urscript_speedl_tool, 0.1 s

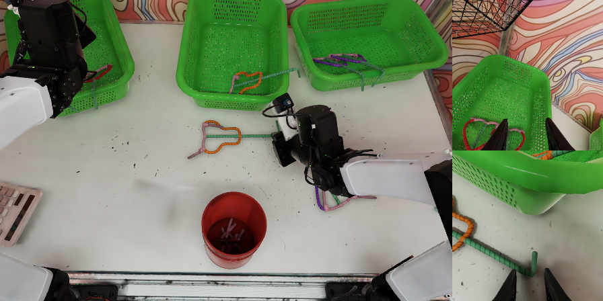R 152 660 384, -27 66 70, 88 -13 46, 29. L -315 455 508, -41 30 86, 79 -35 50, 38. Camera 690, 3 89 45, 100 -3 0

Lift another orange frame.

speedl(in_tool([-0.001, 0.003, 0.015, -0.01, 0.05, 0.02]), a=5) # right
rq_move(170) # right
speedl(in_tool([0.000, 0.000, 0.000, 0.00, 0.00, 0.00]), a=5) # left
rq_move(148) # left
